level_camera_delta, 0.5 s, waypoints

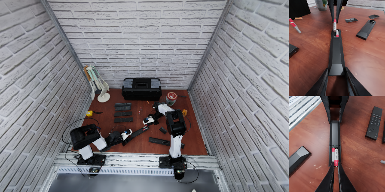R 28 879 388, -59 75 -29, -48 -4 87, 9. L -120 919 302, 75 51 42, 49 1 -87, 40. Camera 932, 0 77 64, 100 1 0

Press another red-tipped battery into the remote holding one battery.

R503505505503500498491 L500500500500500500490
